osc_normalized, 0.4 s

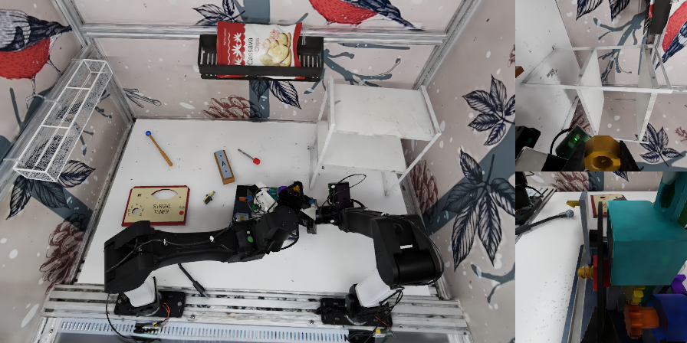R 261 -102 85, 5 94 -34, 100 -5 0, 3. L 275 -114 253, 90 -39 -18, 15 -11 98, 27. Camera -108 -19 932, 54 2 -84, 4 -100 0

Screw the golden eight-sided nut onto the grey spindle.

[0.000, 0.000, 0.000, 0.000, 0.000, 0.000, 1.00, -0.276, -0.055, 0.000, -0.191, -0.022, -0.040, 1.00]
